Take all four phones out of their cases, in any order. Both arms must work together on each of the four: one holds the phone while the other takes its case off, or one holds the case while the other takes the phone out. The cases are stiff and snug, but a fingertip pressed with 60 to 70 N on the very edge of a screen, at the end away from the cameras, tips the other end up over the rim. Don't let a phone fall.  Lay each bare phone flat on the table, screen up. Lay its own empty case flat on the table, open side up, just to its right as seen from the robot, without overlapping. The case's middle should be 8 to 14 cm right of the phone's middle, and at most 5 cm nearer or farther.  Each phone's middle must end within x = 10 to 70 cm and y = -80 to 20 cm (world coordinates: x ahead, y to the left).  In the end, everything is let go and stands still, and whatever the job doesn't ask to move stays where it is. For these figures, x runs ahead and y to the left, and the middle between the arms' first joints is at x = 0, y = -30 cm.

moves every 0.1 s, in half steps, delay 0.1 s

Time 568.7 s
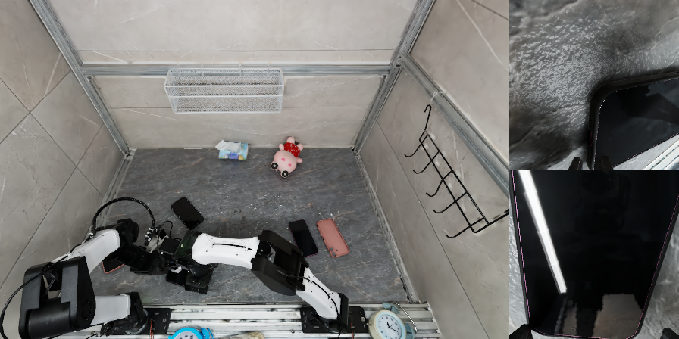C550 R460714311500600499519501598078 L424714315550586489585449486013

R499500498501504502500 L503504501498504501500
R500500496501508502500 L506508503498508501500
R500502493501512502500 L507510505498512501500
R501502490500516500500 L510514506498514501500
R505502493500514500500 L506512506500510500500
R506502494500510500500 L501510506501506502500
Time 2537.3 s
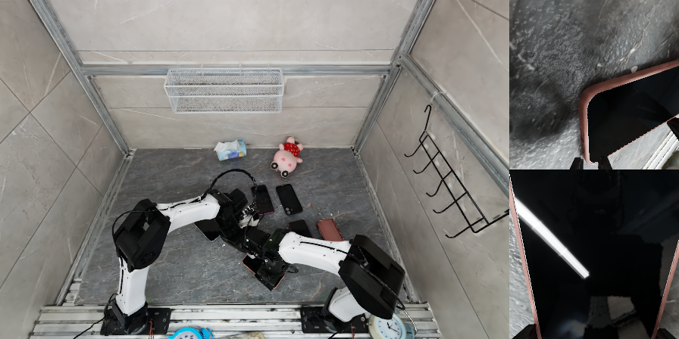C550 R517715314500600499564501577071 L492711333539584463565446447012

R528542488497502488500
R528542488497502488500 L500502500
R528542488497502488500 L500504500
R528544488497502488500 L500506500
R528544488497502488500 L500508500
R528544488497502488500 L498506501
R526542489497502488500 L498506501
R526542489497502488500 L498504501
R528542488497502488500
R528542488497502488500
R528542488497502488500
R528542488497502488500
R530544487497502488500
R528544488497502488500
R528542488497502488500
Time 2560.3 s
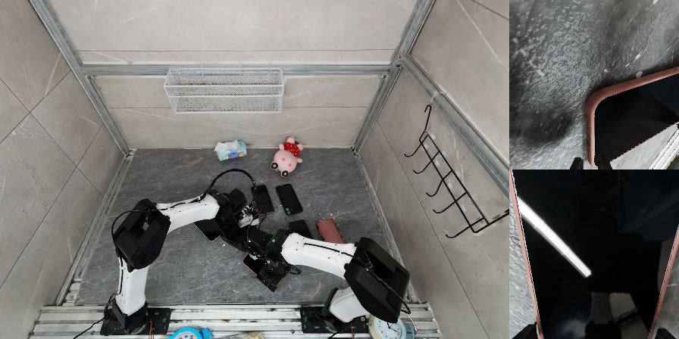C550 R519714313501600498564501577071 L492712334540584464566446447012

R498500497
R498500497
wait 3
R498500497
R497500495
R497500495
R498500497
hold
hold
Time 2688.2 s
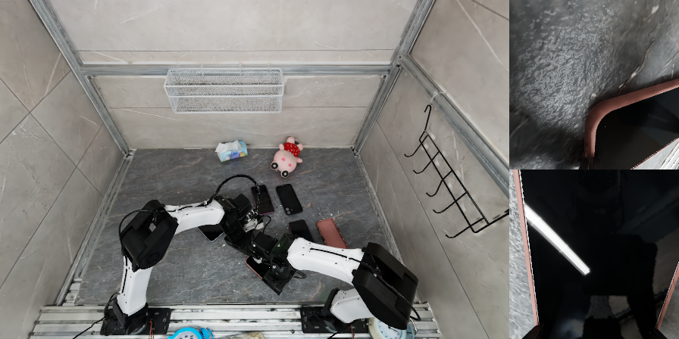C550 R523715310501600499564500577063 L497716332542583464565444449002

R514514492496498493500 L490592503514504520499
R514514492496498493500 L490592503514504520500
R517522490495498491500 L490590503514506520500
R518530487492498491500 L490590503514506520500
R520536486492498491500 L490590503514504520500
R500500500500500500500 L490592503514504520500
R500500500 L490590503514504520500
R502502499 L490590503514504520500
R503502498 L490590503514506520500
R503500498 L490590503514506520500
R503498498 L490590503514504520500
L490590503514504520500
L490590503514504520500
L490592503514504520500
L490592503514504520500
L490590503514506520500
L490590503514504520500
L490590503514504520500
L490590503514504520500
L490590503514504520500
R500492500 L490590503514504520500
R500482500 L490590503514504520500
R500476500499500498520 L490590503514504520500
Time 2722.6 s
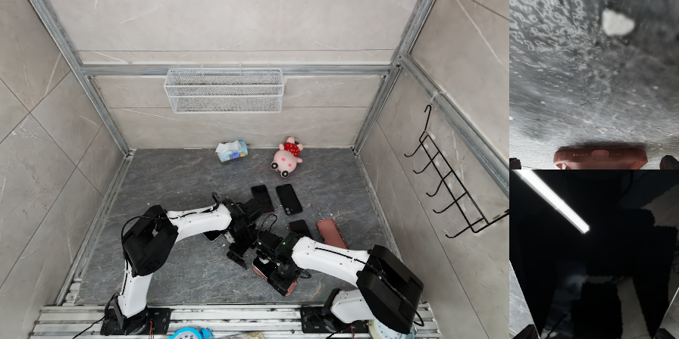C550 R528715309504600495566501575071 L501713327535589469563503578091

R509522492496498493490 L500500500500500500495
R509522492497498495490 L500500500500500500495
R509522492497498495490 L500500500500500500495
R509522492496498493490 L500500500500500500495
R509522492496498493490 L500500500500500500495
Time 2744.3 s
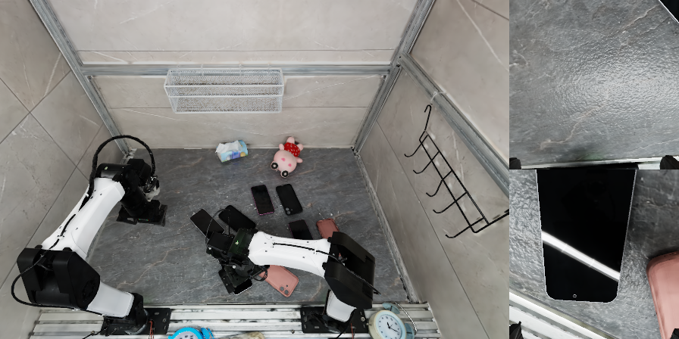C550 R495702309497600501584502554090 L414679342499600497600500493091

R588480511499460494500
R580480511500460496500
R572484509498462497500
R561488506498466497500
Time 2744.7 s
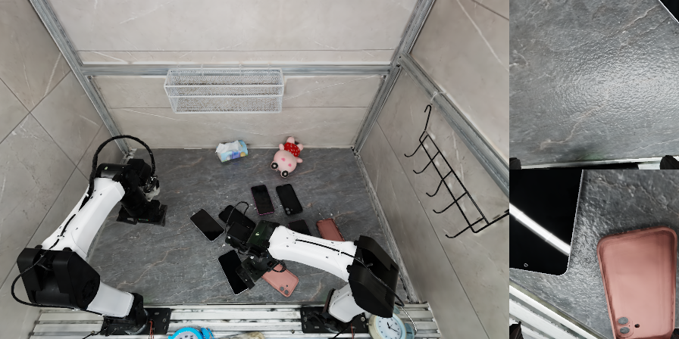C550 R507698313498600501576501565090 L414679342499600497600500493091

R544496500498474497500
R537498497498478497500
R534498494496480498500
R536496498496484498500
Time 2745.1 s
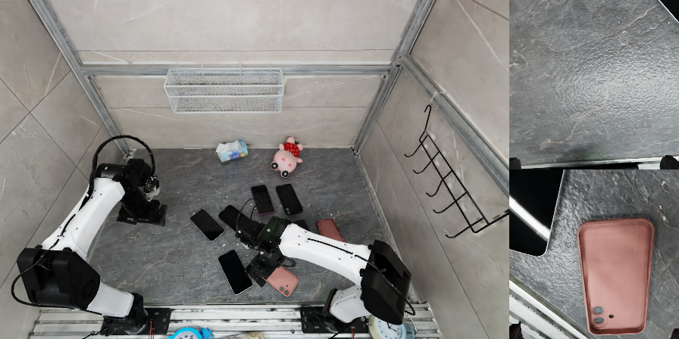C550 R513697314499600501567500574090 L414679342499600497600500493091

R533496497496486498500
R529498494496486498500
R528498493496486498500
R531498493496486498500
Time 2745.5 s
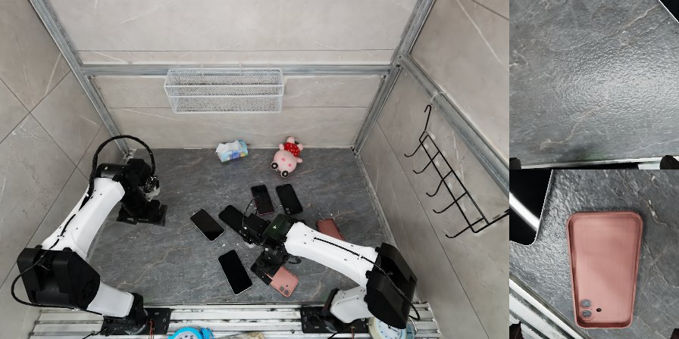C550 R516696315498600501564500577090 L414679342499600497600500493091

R526498494496488498500
R521500492496492498500
R516504491496494498500
R513504490496496498500
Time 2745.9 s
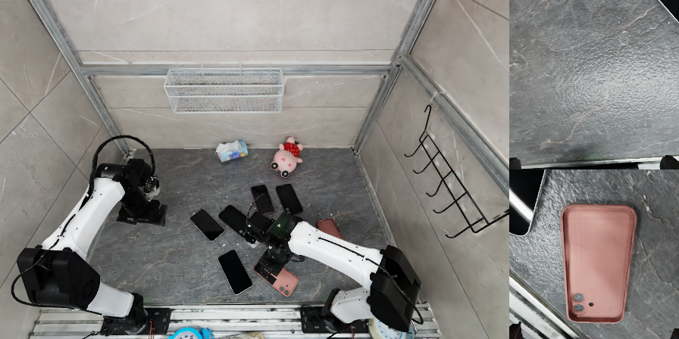C550 R518695316499600501562500579090 L414679342499600497600500493091

R513504490
R511504491
R509502492
R506500494
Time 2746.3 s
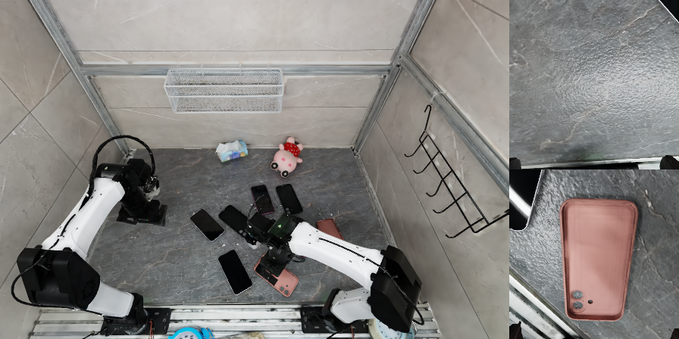C550 R519696315500600501561500580090 L414679342499600497600500493091

R502500496
hold
hold
hold
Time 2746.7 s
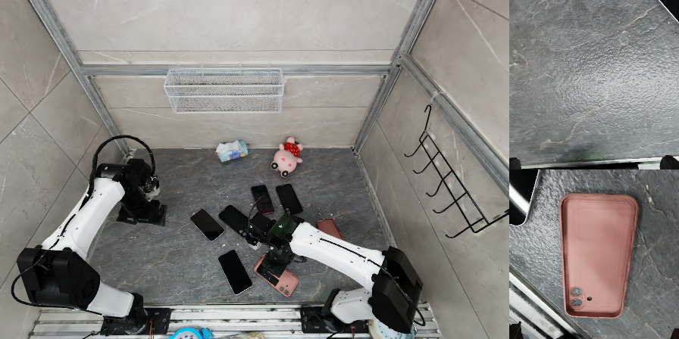C550 R520695315500600500560500580090 L414679342499600497600500493091

hold
R501530497
R502558496500502500500
R501560497
R488554507503502505500
R479548515505502509500
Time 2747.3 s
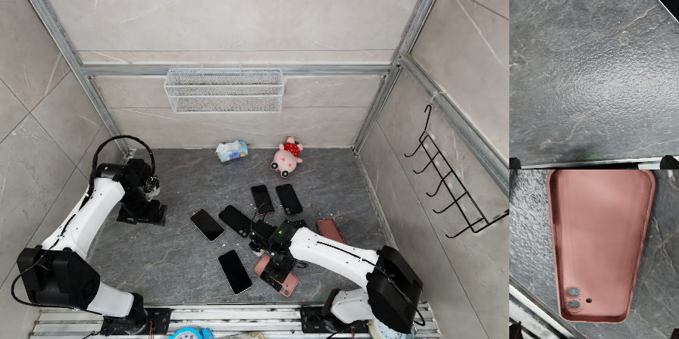C550 R523704312503600498560500580090 L414679342499600497600500493091

R480550514504502507500
R484542512503502505500
R483534510503502505500
R483528510503502505500
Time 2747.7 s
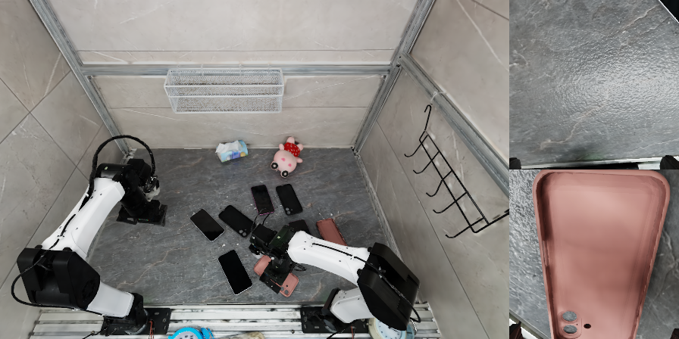C550 R523710313502600499560500580090 L414679342499600497600500493091

R484526509
R488526507
R490518506
R491518505
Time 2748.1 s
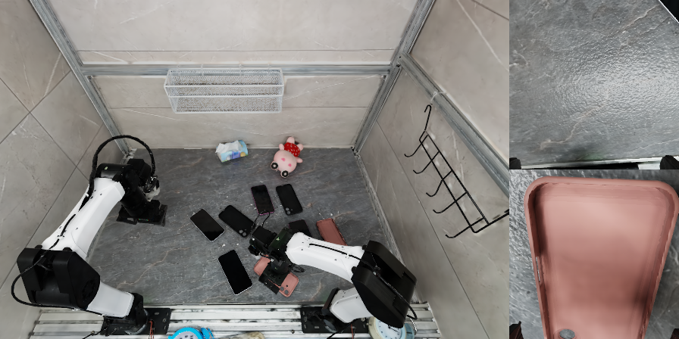C550 R522713313501600500560500580090 L414679342499600497600500493091

R491520505
R491522505
R493518504
R491512505
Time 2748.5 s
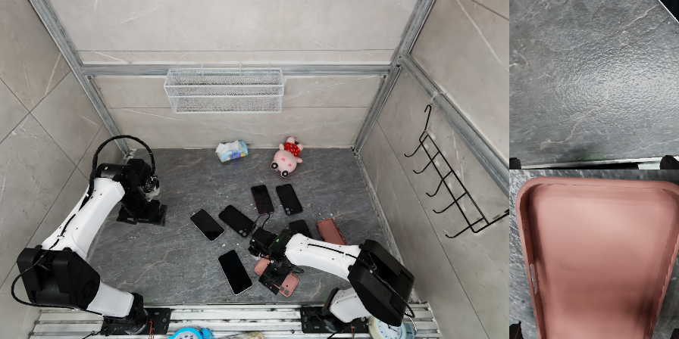C550 R522715313501600500560500580090 L414679342499600497600500493091

R491508505
R493506504
R494506501
R494506501
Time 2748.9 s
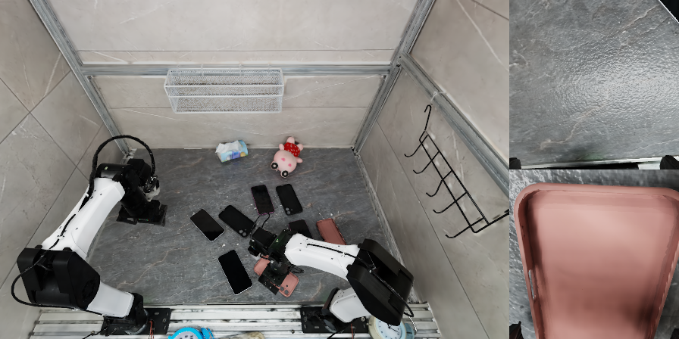C550 R521715314500600500560500580090 L414679342499600497600500493091

R494506501
R496504500
hold
hold
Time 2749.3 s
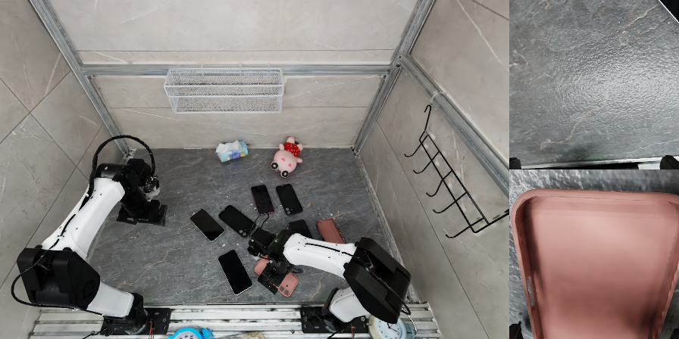C550 R521716314500600500561500580090 L414679342499600497600500493091

R500500500500502500495
R500500500500500500495
R500500500500500500492
R500498500500500500492
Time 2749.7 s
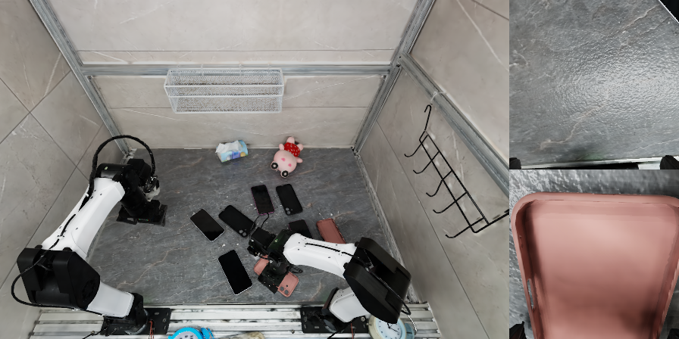C550 R521716314500600500561500579084 L414679342499600497600500493091

R500500500500500500492
R500500500500500500492
R500498500500500500492
R500500500500500500492
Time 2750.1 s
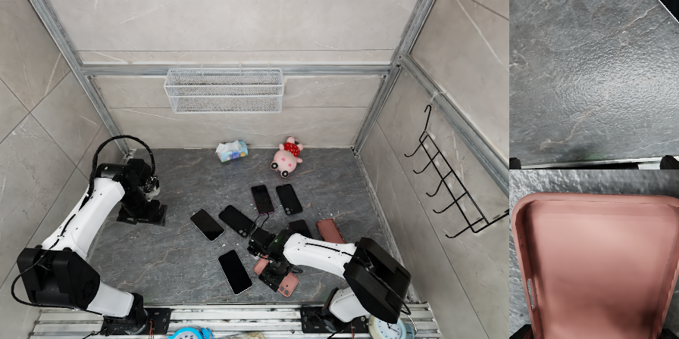C550 R521716314500600500561500579074 L414679342499600497600500493091

R500500500500500500492
R500500500500500500495
R500500500500500500495
R500500500500500500506
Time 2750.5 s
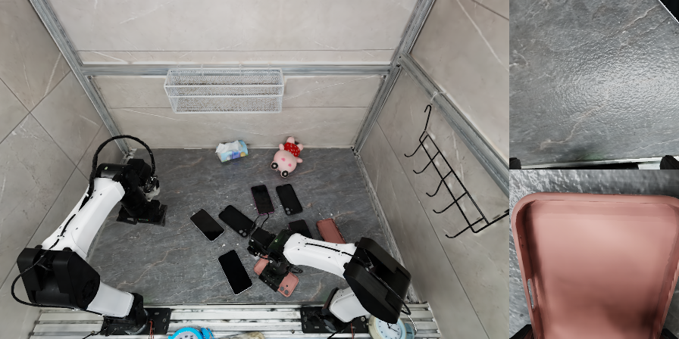C550 R521716314500600500561500579073 L414679342499600497600500493091

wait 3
R500486500
R500476500
R489474509500514500500
R478474518501528502500
R468478525501540502500
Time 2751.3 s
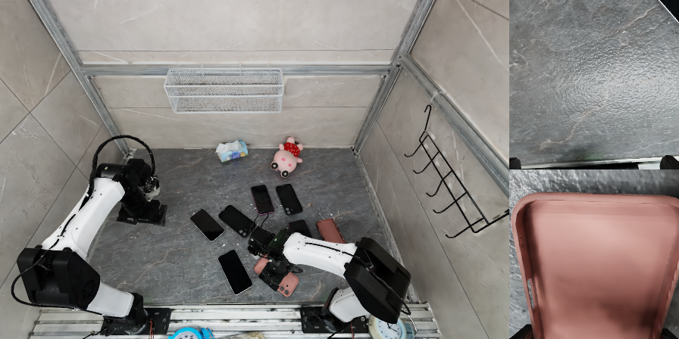C550 R519714315500600500565500576074 L414679342499600497600500493091

R470488527500546500500
R471490526500548500500
R475490524500546500500
R479488519501538502500
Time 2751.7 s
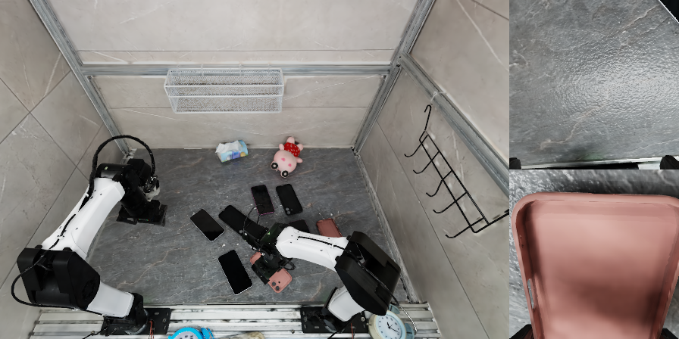C550 R515713319500600500579500561074 L414679342499600497600500493091

R487498514500526500500
R495504507500514500500
R497510506502508499500
R495508507
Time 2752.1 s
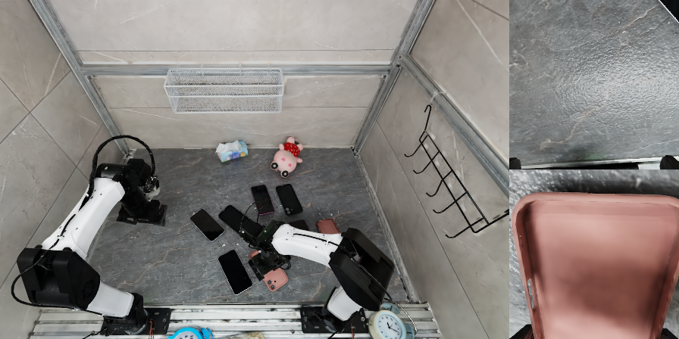C550 R514714319501600499585500553074 L414679342499600497600500493091

R497512506
R499516505
R499514503
R501510502
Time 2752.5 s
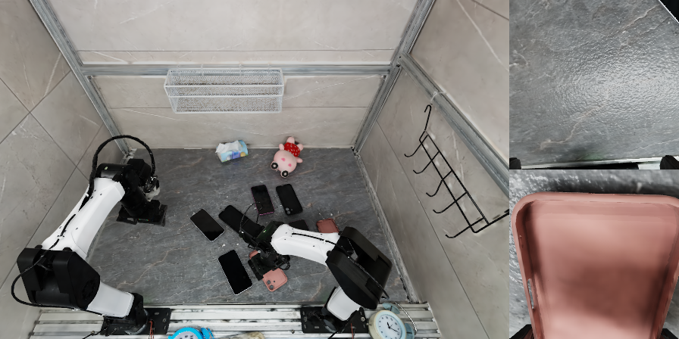C550 R514716320501600499585500552074 L414679342499600497600500493091

R499504503
hold
hold
hold
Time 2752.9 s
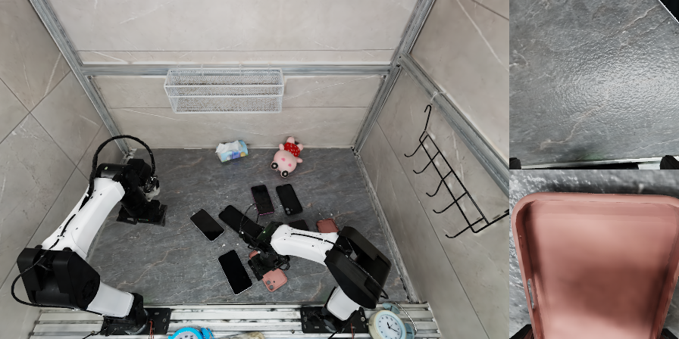C550 R513716320500600500586500552074 L414679342499600497600500493091

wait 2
R503502501500500500514
R503500501500500500514
R501500502500500500509
hold
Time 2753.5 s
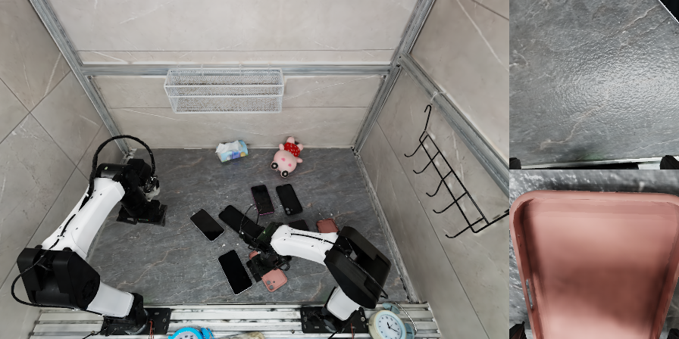C550 R513716320500600500586500552086 L414679342499600497600500493091

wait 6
R500484500
R500470500
R498430501501500502505
R497392502502500503505
R520374511502504503500
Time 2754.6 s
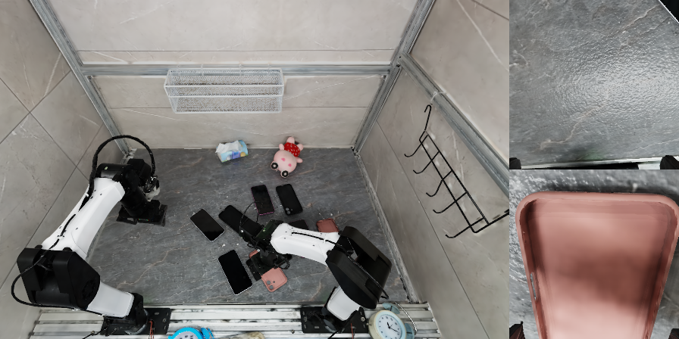C550 R513712320501600500586500551089 L414679342499600497600500493091

R550376515500510500500
R579390512497514495500
R586396508493514492500
R581394508494510494500
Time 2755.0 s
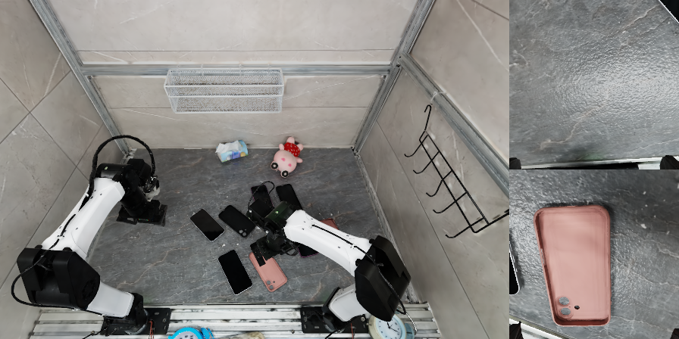C550 R518694326497600502590501544090 L414679342499600497600500493091

R579392509495510496500
R578392507495510496500
R579394505495508496500
R556426493495502496500
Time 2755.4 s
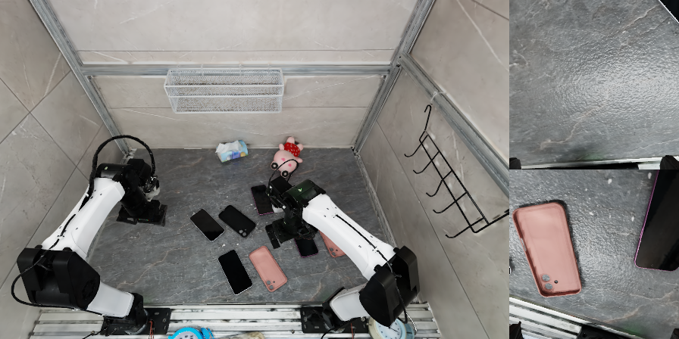C550 R531676332498600503594501533090 L414679342499600497600500493091

R534460483495496496500
R515486475494494497500
R508490482496494498500
R503490489
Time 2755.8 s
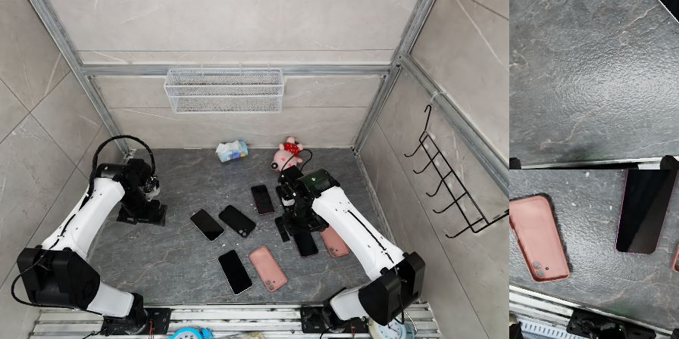C550 R535672332500600500595500532090 L414679342499600497600500493091

R502490492
R500490496
R498492497
R499492498
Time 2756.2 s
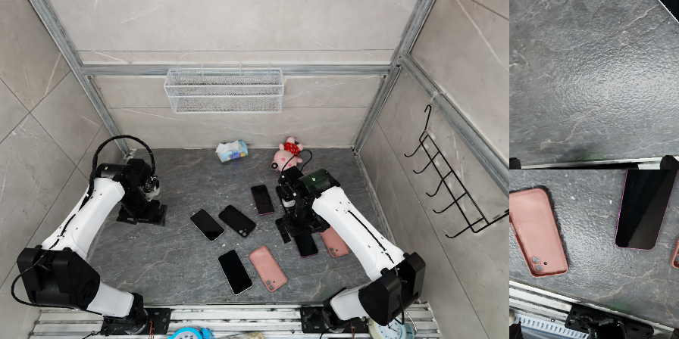C550 R535671331500600499594500533090 L414679342499600497600500493091

R499496498
hold
hold
hold
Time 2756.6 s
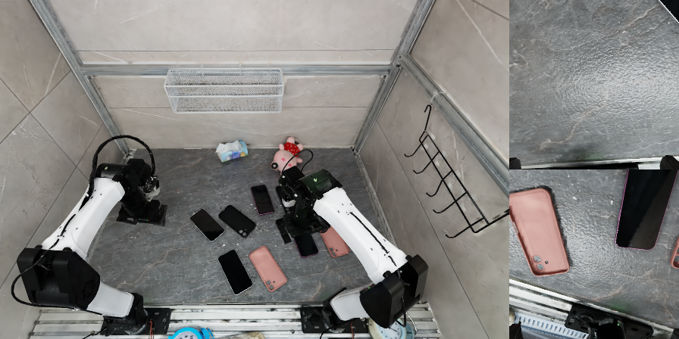C550 R535670330500600500594500534090 L414679342499600497600500493091

hold
hold
hold
hold
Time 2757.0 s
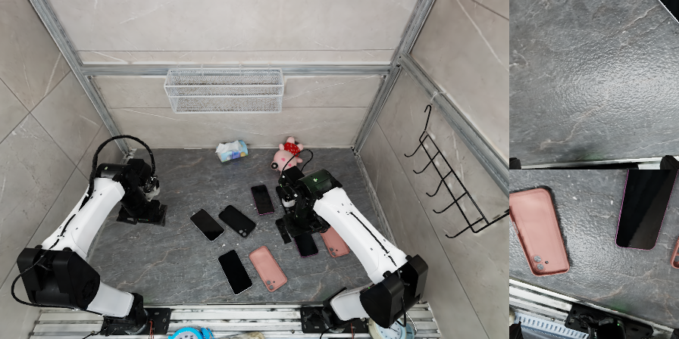C550 R535670330500600500594500534090 L414679342499600497600500493091

hold
hold
hold
hold
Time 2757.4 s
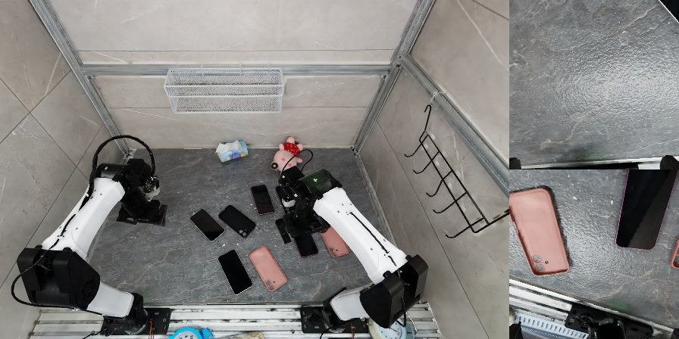C550 R535670330500600500594500534090 L414679342499600497600500493091

hold
hold
hold
hold
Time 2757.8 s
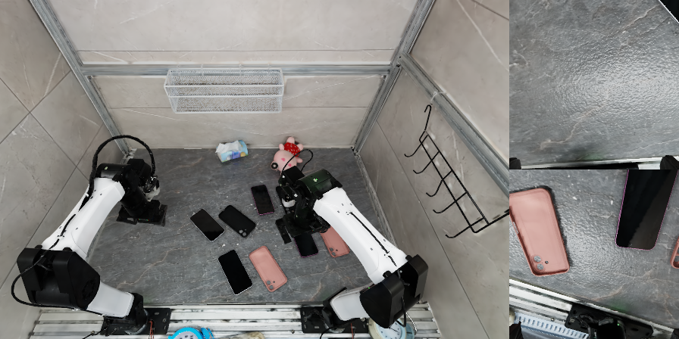C550 R535670330500600500594500534090 L414679342499600497600500493091

done
